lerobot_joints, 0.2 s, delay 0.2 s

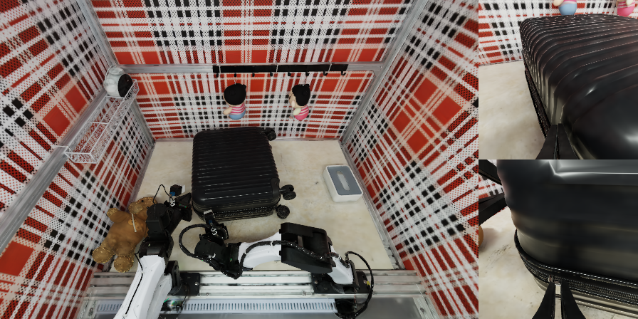R joints 83 126 72 23 61 27, 209 175 104, 92 30 -27, 31 -95 0, 8. L joints 2 35 10 9 20 5, 279 256 171, 91 -31 -28, -32 -95 1, 0. Camera -121 55 878, 64 0 -77, -1 -100 -1
{"right_j1.pos": 83.3, "right_j2.pos": 125.7, "right_j3.pos": 71.8, "right_j4.pos": 22.5, "right_j5.pos": 60.5, "right_j6.pos": 27.4, "right_grip.pos": 9, "left_j1.pos": 2.3, "left_j2.pos": 35.4, "left_j3.pos": 10.0, "left_j4.pos": 9.0, "left_j5.pos": 20.0, "left_j6.pos": 5.1, "left_grip.pos": 0}

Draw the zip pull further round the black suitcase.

{"right_j1.pos": 83.6, "right_j2.pos": 117.7, "right_j3.pos": 58.3, "right_j4.pos": 29.2, "right_j5.pos": 58.9, "right_j6.pos": 25.7, "right_grip.pos": 0, "left_j1.pos": -21.1, "left_j2.pos": 28.9, "left_j3.pos": 7.6, "left_j4.pos": 13.3, "left_j5.pos": -2.6, "left_j6.pos": -3.9, "left_grip.pos": 0}
